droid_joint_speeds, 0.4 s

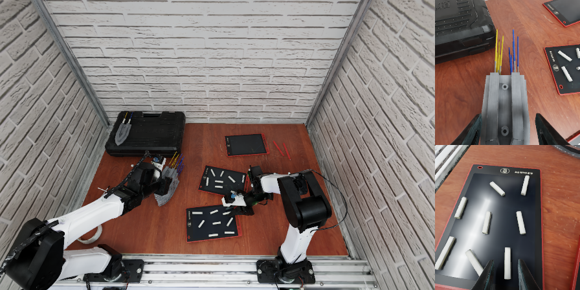R joints 15 102 45 -33 -50 -89, 220 -114 30, -20 73 -65, 97 25 -2, 25. L joints -26 72 36 -6 -6 -5, 321 163 122, 70 -24 -67, -32 -95 0, 57. Camera -134 -58 910, 63 0 -78, 0 -100 1

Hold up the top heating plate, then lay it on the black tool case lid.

[0.00, 0.08, -0.03, 0.11, 0.00, 0.00, 0.75, 0.00, 0.06, -0.07, 0.13, 0.00, 0.00, 0.39]
